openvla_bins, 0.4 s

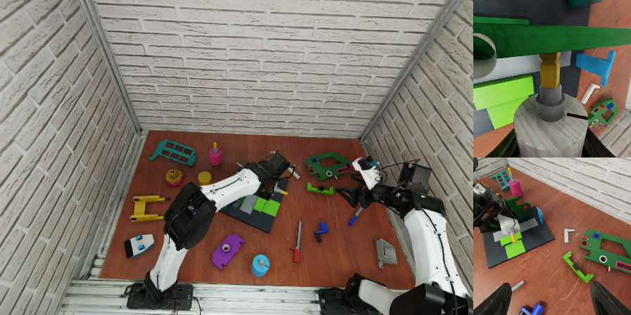R 360 85 778, -55 -19 81, 77 -48 41, 80. L 118 110 924, 19 19 96, 38 -92 11, 53. Camera 905, 4 -61 -79

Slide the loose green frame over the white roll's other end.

128 128 128 128 128 128 222 117 124 131 129 128 129 112
